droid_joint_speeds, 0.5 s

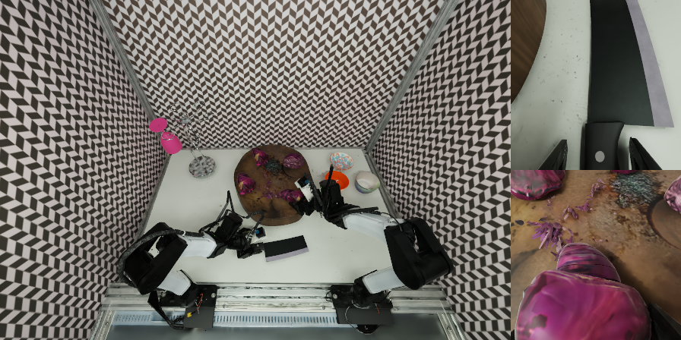R joints 20 86 38 11 -20 -15, 352 -115 102, 57 57 -59, 70 -71 -1, 83. L joints -39 85 20 15 28 31, 180 59 20, 13 -72 -68, -98 -19 1, 52. Camera -112 46 882, 62 2 -78, 1 -100 -2

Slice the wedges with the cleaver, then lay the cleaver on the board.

[0.00, 0.00, 0.00, 0.00, 0.00, 0.00, 0.20, 0.00, 0.00, 0.00, -0.01, 0.01, 0.01, 0.89]
